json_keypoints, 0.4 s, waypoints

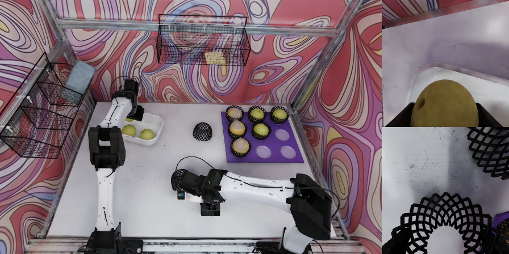R 178 -38 77, 29 -9 -95, 96 1 29, 89. L 577 342 87, 42 26 -87, -3 -95 -30, 72. Camera -121 54 886, 62 -2 -78, 1 -100 3
{"right": {"points": [143.0, -27.1, 190.8, 126.2, -38.7, 60.6, 230.3, -37.7, 92.6]}, "left": {"points": [526.9, 310.6, 191.3, 576.0, 298.2, 73.2, 578.7, 385.7, 100.8]}}

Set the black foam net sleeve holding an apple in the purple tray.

{"right": {"points": [192.9, -77.7, 219.0, 175.8, -39.7, 96.2, 270.8, -45.5, 120.4]}, "left": {"points": [490.8, 286.3, 252.7, 547.5, 247.8, 144.4, 568.2, 333.4, 162.0]}}
